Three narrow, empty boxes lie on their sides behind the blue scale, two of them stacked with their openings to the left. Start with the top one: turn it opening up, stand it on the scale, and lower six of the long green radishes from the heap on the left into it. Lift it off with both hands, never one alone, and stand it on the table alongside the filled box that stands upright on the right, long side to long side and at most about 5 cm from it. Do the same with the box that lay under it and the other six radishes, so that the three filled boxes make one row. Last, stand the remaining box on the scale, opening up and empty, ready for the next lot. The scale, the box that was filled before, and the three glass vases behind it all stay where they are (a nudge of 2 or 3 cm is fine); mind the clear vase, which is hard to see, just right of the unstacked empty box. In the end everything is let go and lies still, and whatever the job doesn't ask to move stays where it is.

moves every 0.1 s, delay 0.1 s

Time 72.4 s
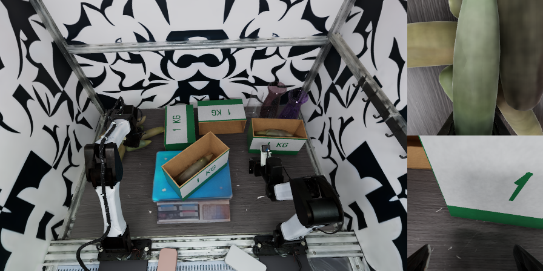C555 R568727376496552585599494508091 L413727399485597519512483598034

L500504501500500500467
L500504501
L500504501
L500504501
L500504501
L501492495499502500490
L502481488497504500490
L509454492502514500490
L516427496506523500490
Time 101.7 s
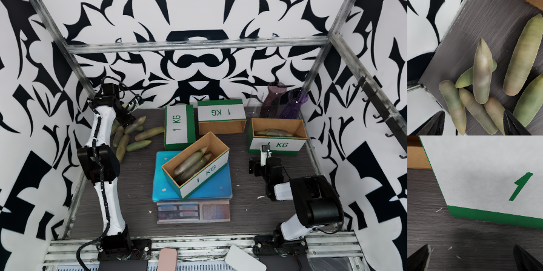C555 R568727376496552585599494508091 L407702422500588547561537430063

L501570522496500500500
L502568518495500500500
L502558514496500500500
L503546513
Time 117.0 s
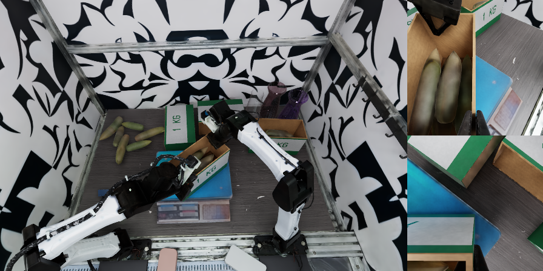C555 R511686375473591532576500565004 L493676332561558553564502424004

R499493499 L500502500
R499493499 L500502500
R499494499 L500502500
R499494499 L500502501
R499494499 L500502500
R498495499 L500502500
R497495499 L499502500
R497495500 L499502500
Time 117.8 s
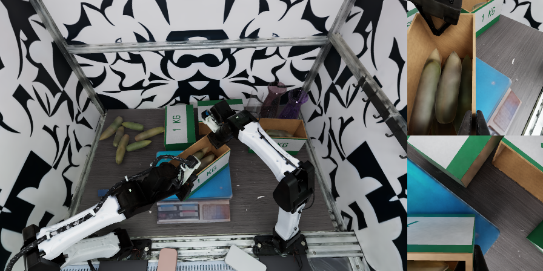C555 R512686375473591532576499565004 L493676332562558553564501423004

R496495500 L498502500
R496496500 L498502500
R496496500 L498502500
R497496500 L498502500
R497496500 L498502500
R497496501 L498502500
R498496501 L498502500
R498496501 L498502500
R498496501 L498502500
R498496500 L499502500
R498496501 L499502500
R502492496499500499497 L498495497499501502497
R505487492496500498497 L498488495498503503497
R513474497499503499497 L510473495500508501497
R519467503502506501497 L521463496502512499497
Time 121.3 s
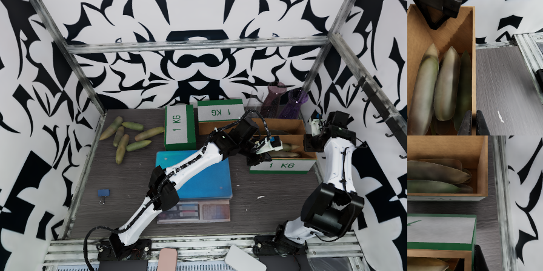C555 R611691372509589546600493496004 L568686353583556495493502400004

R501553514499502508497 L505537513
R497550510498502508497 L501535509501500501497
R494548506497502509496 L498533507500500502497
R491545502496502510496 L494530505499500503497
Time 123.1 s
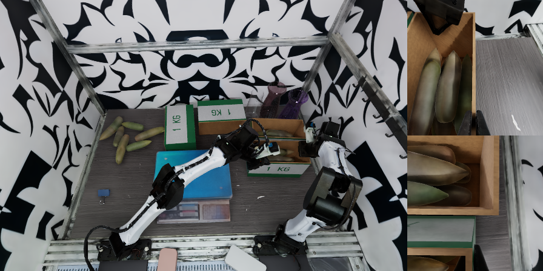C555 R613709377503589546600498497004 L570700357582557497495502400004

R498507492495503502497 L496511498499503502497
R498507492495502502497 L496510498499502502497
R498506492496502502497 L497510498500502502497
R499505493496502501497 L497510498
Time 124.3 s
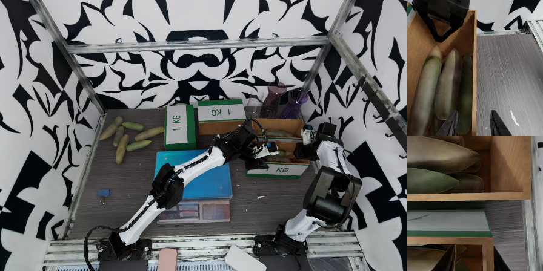C555 R608712374497591541600506494035 L568702357581559496495500400035

R515496504503499492500 L502504497
R514496505503499493500 L500504497
R513496505503499493500 L500504497
R511497505502499494500 L500504497
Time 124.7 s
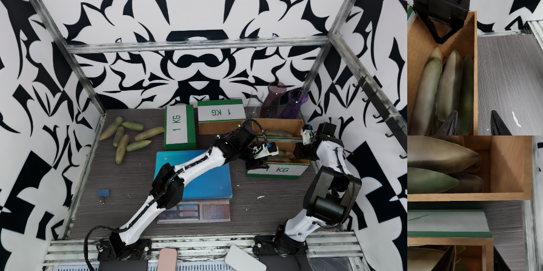C555 R608712374498591541600505495035 L569702358582558497495501400035

R504489495498500498500 L500492496500502499500
R497482485493500501500 L500480496500501497500
R495462487494499502500 L502455497502501491500
R495442493498498502500 L505432498504500485500
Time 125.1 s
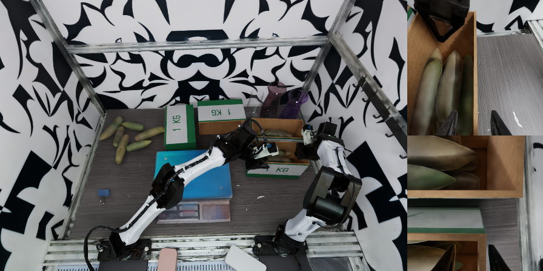C555 R610711373500592539600502496035 L569702358582558496494502400036

R489431490502494501500 L500405501502498477500
R480430480504490502500 L496379505500496469500
R464440458504486503500 L469386515492490467507
R452449444504483504500 L445405525485484469507
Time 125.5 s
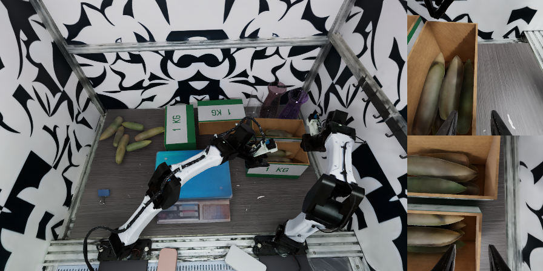C555 R608691372500591542600499502035 L567694358586551497499497400037

R451457443504484504500 L426430530478481472509
R455466447503486504500 L425440535477480473505
R467481463501489505500 L429443533478481472507
R476492475499492505500 L432442528479483471505
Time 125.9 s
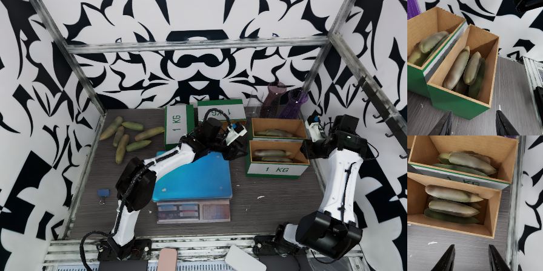C555 R597674356496586550599496516035 L540690368591540509523469408048

R484500486498495505500 L433441527481484470506
R489503492498497505500 L432442527482485471500
R491502495498498505500 L430446528483485471505
R492501496499499505500 L429450527484486472500
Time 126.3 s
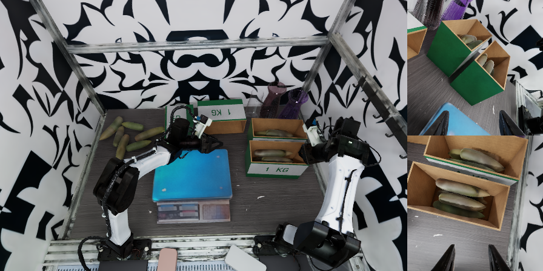C555 R595672352493586550598496520035 L518690377593530521535441427054

R493500497499499505500 L429455526485487473500
R493500497499499504500 L430458526486488474500
R494500498499500503500 L430461525487488474500
R496500499 L430465525487488475500
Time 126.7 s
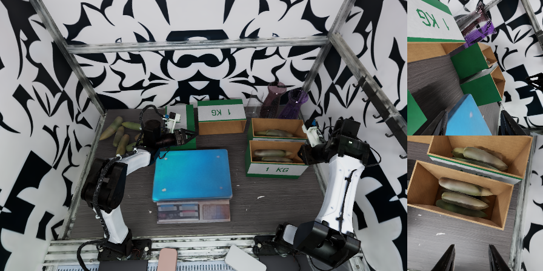C555 R593673351491587549598498521035 L488691389591518538534415460057

R497499500 L430473526487489476500
L430483528486489477500
L430491530487489478500
L429493530490488480500
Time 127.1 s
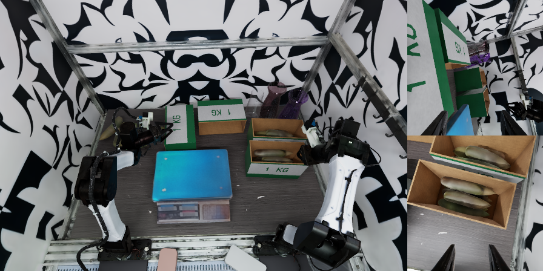C555 R593673351490587548598500521035 L461692399584508553519403485057

L443500526496490484500
L456506524501492488500
L484514517504497493500
L503518512506500496500
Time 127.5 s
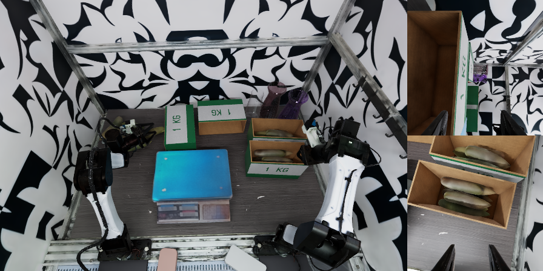C555 R593673351490587548598500520035 L440704406576506565503400505057

L512509508508502498500
L513501507509502500500
L509486508511501500500
L505476509513500501500
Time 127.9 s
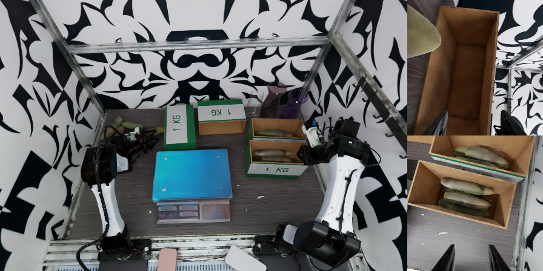C555 R593673351490587548598500520035 L442717406577507564500401511057

L503474509512500501500
L502475509511500501500
L502476509511500501500
L502476509511500501500
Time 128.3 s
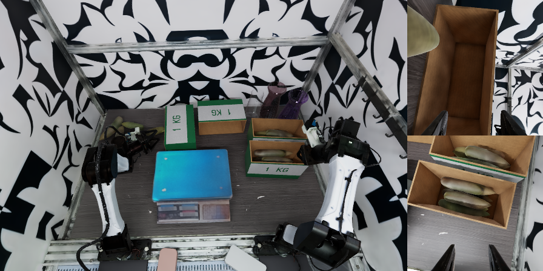C555 R593673351490587548598500520035 L443717406577506564500400509057

L503478508510500501500
L502484505507500500500
L501491502503500500500
L500495501
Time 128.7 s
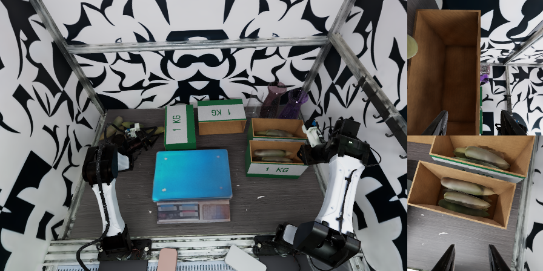C555 R593673351490587548598500520035 L443712408577502564501400502057

L499498501
L499498501
L500498501
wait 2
L509502508499498500500
L518505516498496500500
L531504520498497500500
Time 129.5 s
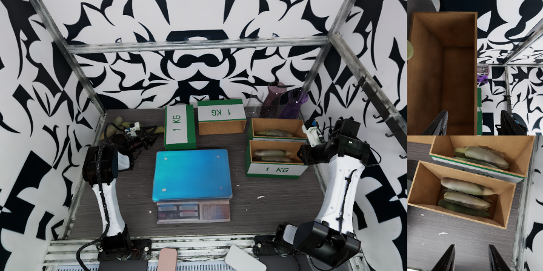C555 R593673351490587548598500520036 L444711409576501565501400500057

L540506520497499500500
L535511515497500500500
L527514512496500500500
L511518508495499500489
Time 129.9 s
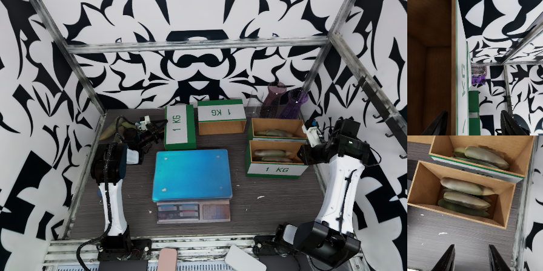C555 R593673351490587548598500520036 L458706415577498563501400496057

L502518505495499500489
L497517503495498500494
L498517502496499500500
L498516501496499500500
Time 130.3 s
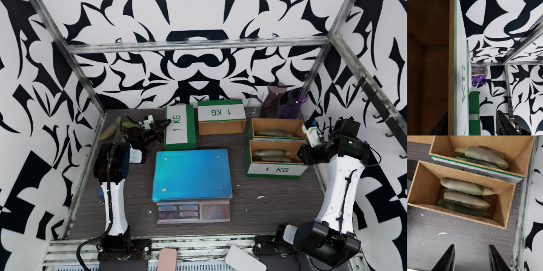C555 R593673351490587548598500520036 L460707416577498563500400497047

L498517501496499500500
L498514501496499500500
L499508500
L499503500
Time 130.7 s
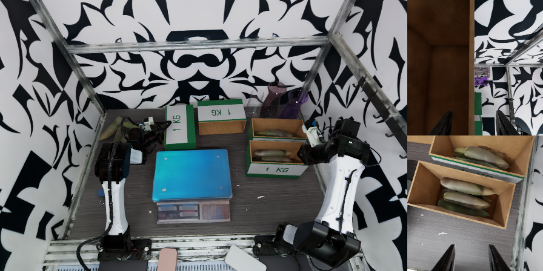C555 R593673351490587548598500520036 L460710416577500564500400500047

hold
hold
L500500499500501500460
L500500499500501500460
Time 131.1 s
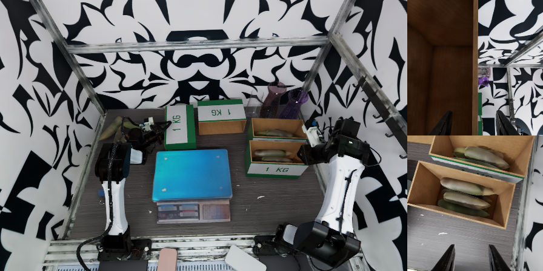C555 R593673351490587548598500520036 L460711416577501564500400501037

L500500499500501500474
hold
hold
hold
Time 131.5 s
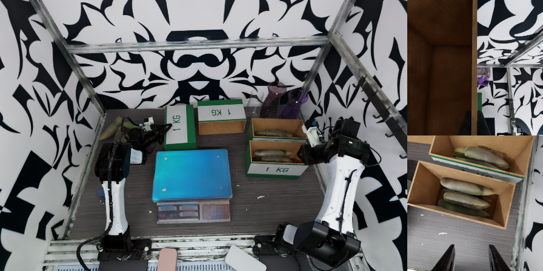C555 R593673351490587548598500520036 L460711416577500564500400500004

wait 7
L500496500496500501497
L500491499491500501497
L501474497490501503497
L502459495489502506497
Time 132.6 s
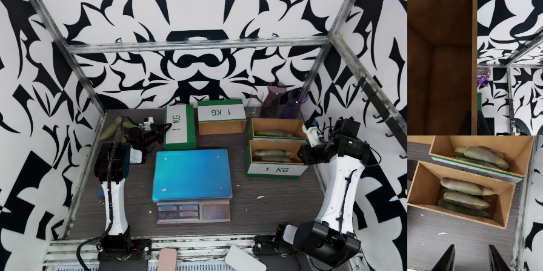C555 R593673351490587548598500520036 L460710416577502564501400503004

L505449485492505512497
L508441476496508518497
L513431462502513525497
L518426451505517530497
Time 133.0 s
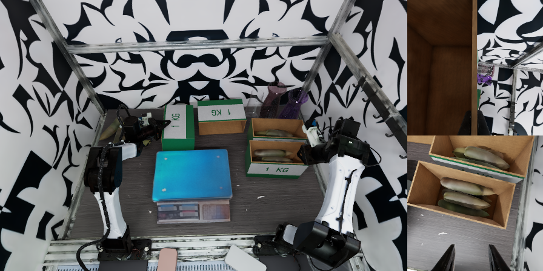C555 R593673351490587548598500520036 L460698413578519560512402515004

L520426442506519533497
L526434431501521535497
L530444425499523535497
L528448428502523537497
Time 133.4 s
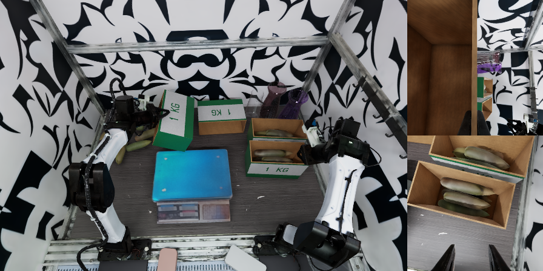C555 R593673351490587548598500520036 L464672404577537553542409501004

L523454435510521538497
L520461440516519537497
L521482443518518536497
L522493444519518535497
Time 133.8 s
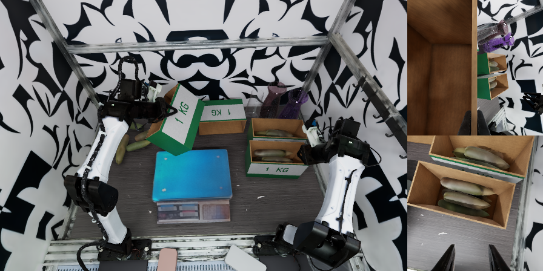C555 R593673351490587548598500520036 L475654388571556542568429481004

L521504442521518534497
L519505440523518532497
L517509438525518531497
L517514440524518530497
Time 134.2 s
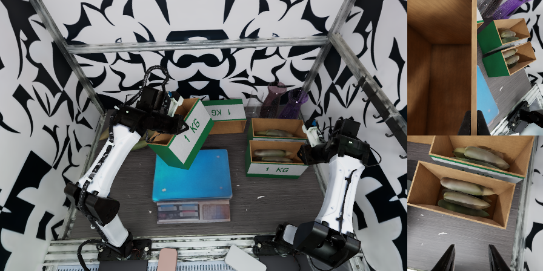C555 R593673351490587548598500520036 L486659369559573535579457457004

L524514444525519526497
L531512448525519522497
L528516458522517515497
L523520468519514509497
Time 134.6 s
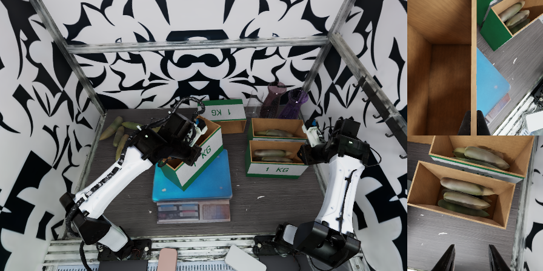C555 R593673351490587548598500520036 L498668347547582532572486432004

L508521487515507505497
L500518501512502501497
L499508507511499498497
L500502507510499496497
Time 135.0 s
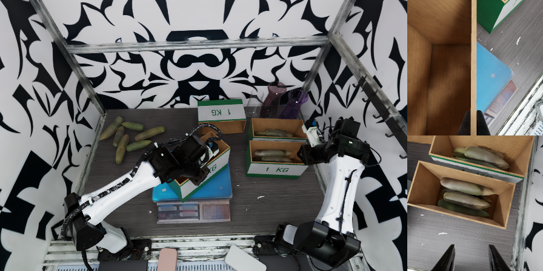C555 R593673351490587548598500520036 L501680338541586531565496424004

L499501505508499497497
L498503504507500499497
L498502502506500499497
L497500501505500500497
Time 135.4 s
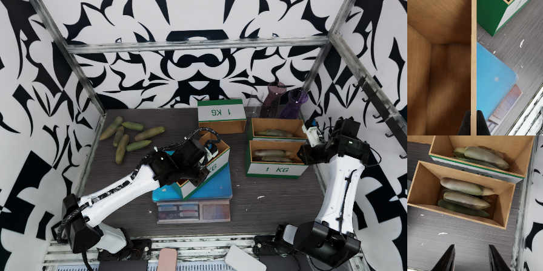C555 R593673351490587548598500520036 L501683339543583535566498425004

L497499500504500500497
L496498500503500500497
L496498500503500500497
L497498500503500500497
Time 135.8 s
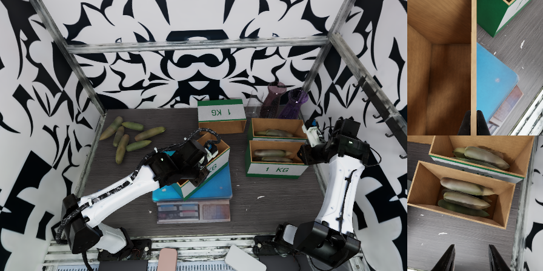C555 R593673351490587548598500520036 L501683340543583536566498425004

L497498500503500501497
L497498501
L497497501
L498497501
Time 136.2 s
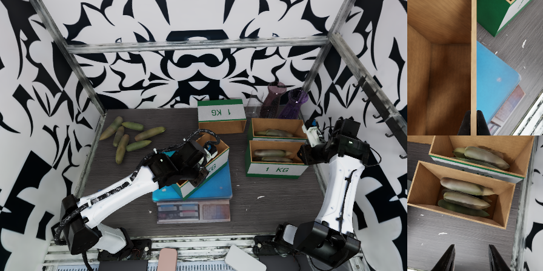C555 R593673351490587548598500520036 L501684340543583537566500425004

L499496500
L500496500
L501496499
L501497499
